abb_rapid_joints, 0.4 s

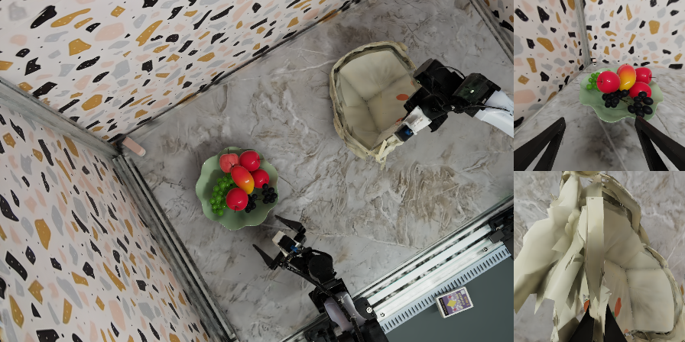R joints 20 117 107 -69 -19 -81, 392 -111 150, 8 35 -93, 97 20 16, 4. L joints -5 81 6 59 -27 -3, 320 353 106, 90 38 -22, 38 -93 -5, 92. Camera 335 385 1430, 11 -7 -99, -50 -86 0
T_ROB_R: MoveAbsJ [19.7,116.8,107.0,-69.2,-18.7,-81.4], vmax, fine, tool0;
T_ROB_R: g_MoveTo 3.7;
T_ROB_L: MoveAbsJ [-5.2,80.5,6.1,59.2,-26.8,-3.1], vmax, fine, tool0;
T_ROB_L: g_MoveTo 91.8;

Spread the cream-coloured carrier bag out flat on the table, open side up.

T_ROB_R: MoveAbsJ [20.1,110.4,105.0,-68.7,-19.7,-68.8], vmax, fine, tool0;
T_ROB_R: g_MoveTo 0.0;
T_ROB_L: MoveAbsJ [-10.9,73.9,7.0,48.6,-22.5,-10.1], vmax, fine, tool0;
T_ROB_L: g_MoveTo 86.2;
